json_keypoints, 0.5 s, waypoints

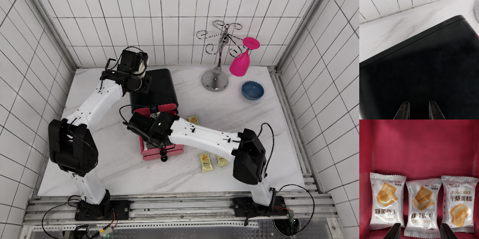R 242 84 137, 38 7 -92, 19 -98 0, 43. L 469 149 201, 60 -19 -78, -31 -95 0, 22. Camera -109 22 884, 50 -2 -86, -3 -100 1
{"right": {"points": [197.2, 75.3, 247.5, 236.3, 114.6, 136.6, 248.4, 52.7, 136.8]}, "left": {"points": [397.4, 172.5, 293.8, 462.7, 129.1, 200.5, 475.8, 169.4, 200.5]}}

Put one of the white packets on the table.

{"right": {"points": [207.6, 77.2, 203.6, 248.7, 114.7, 92.5, 258.1, 51.2, 93.2]}, "left": {"points": [397.9, 171.0, 276.0, 457.3, 130.1, 177.9, 470.4, 169.7, 178.1]}}
